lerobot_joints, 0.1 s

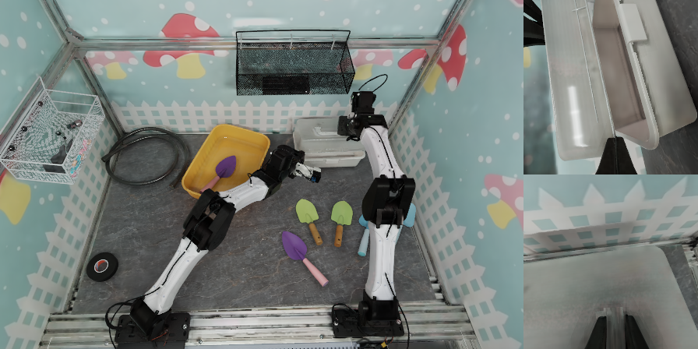R joints 0 140 138 -46 5 3, 631 -331 167, 66 -10 -74, -13 -99 2, 17. L joints -41 149 118 12 -3 90, 547 -155 111, 75 -58 -32, -25 20 -95, 0. Camera -118 27 940, 57 -4 -82, -2 -100 3
{"right_j1.pos": -0.5, "right_j2.pos": 139.9, "right_j3.pos": 138.1, "right_j4.pos": -46.1, "right_j5.pos": 4.6, "right_j6.pos": 3.1, "right_grip.pos": 19, "left_j1.pos": -41.4, "left_j2.pos": 148.6, "left_j3.pos": 118.2, "left_j4.pos": 12.2, "left_j5.pos": -2.9, "left_j6.pos": 89.6, "left_grip.pos": 0}

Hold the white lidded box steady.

{"right_j1.pos": -0.5, "right_j2.pos": 139.9, "right_j3.pos": 138.0, "right_j4.pos": -46.0, "right_j5.pos": 3.8, "right_j6.pos": 2.8, "right_grip.pos": 0, "left_j1.pos": -41.3, "left_j2.pos": 153.5, "left_j3.pos": 125.0, "left_j4.pos": 8.0, "left_j5.pos": -3.1, "left_j6.pos": 89.0, "left_grip.pos": 14}
